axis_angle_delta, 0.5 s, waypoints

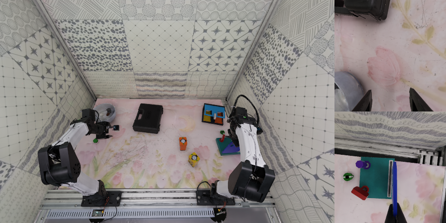R 239 -444 176, 3 -42 -91, -99 -12 2, 3. L 357 322 96, 37 -28 -88, -93 -9 -36, 54. Camera -106 -40 878, 63 -1 -78, -1 -100 1

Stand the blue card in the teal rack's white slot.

right position: 0.5 -1.3 0.2; rotation: -0.84 -0.17 -0.51 5.3; gripper: 0.0
left position: -1.5 7.7 -2.7; rotation: 0.39 0.80 0.45 21.4; gripper: 5.9
